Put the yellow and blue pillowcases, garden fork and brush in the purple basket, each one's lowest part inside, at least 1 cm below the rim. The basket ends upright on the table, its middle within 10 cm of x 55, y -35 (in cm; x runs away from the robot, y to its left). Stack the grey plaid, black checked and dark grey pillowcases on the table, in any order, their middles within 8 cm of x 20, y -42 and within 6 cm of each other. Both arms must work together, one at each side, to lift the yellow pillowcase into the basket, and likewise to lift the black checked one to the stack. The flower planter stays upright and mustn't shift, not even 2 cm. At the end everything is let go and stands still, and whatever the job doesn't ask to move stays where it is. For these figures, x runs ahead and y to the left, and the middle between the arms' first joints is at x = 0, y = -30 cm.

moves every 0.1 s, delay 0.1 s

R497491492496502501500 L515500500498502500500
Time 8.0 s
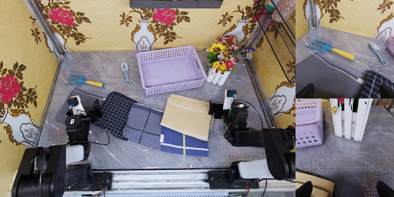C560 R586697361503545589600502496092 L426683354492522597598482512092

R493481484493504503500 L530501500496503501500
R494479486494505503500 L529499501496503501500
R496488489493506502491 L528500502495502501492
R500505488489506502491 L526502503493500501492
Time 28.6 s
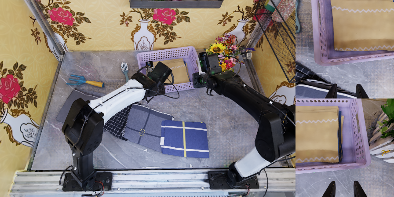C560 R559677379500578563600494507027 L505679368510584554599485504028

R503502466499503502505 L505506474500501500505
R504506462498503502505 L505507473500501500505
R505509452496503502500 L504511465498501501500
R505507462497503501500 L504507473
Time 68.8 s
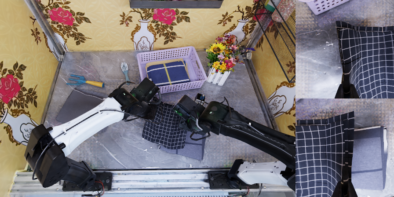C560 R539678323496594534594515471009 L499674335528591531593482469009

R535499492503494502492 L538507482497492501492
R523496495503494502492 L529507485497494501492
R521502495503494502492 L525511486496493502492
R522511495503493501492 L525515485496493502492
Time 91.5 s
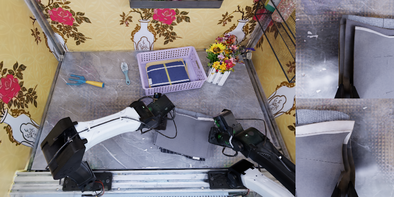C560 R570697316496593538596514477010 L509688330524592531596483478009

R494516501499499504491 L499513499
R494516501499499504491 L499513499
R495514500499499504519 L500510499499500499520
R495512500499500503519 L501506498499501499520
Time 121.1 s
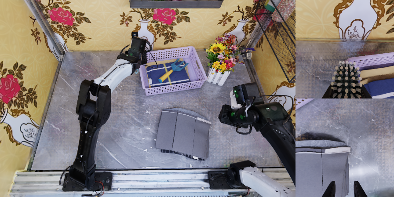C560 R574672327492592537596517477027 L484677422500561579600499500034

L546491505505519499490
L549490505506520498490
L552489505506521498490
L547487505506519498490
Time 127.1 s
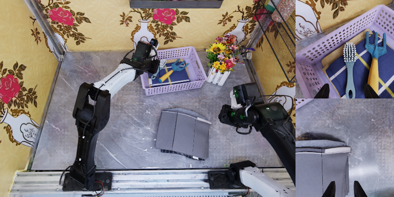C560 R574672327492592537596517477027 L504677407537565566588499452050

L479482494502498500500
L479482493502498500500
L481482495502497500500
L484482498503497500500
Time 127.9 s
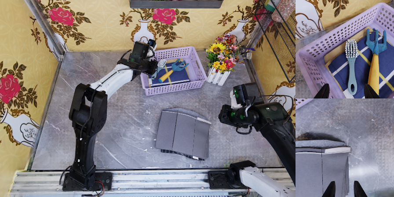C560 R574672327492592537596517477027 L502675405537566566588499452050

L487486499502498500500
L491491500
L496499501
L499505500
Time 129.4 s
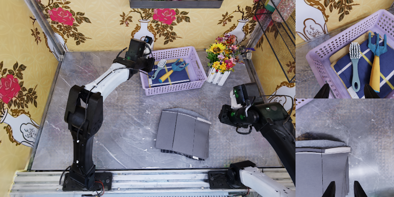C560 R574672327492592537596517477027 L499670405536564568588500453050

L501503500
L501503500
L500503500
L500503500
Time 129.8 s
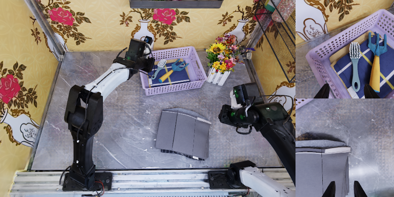C560 R574672327492592537596517477027 L499671405536564568588500453050

L501503500
L500503500
L500502500
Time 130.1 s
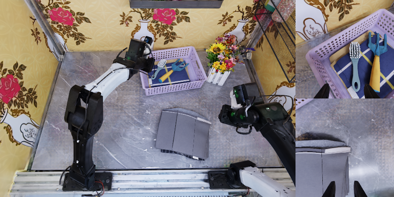C560 R574672327492592537596517477027 L499671405536564568588500453050

done
